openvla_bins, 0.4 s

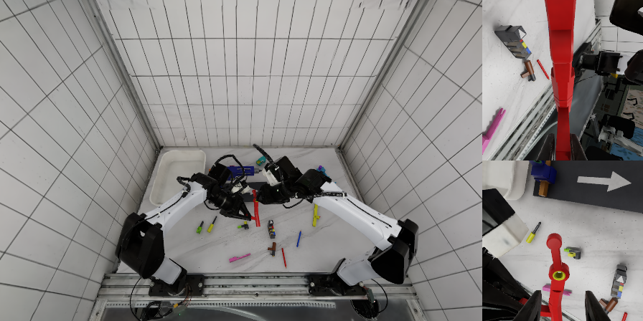R 84 145 746, -48 37 80, 87 8 48, 36. L 22 210 732, 77 59 24, 51 -34 -79, 9. Camera 893, 0 -65 -76

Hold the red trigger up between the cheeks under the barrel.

128 127 127 127 128 127 101 128 128 128 128 128 128 0
